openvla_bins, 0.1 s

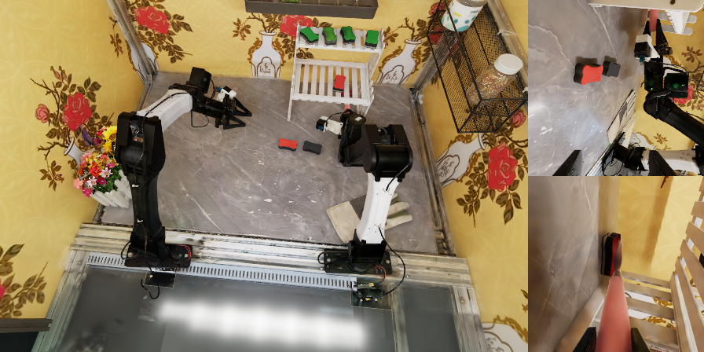R 317 -233 1061, 15 -72 68, -5 -69 -72, 23. L -65 -193 947, 89 23 39, 45 -51 -74, 50. Camera 897, -1 -46 -89

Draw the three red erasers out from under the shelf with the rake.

126 142 119 123 128 129 29 128 128 128 128 128 128 139
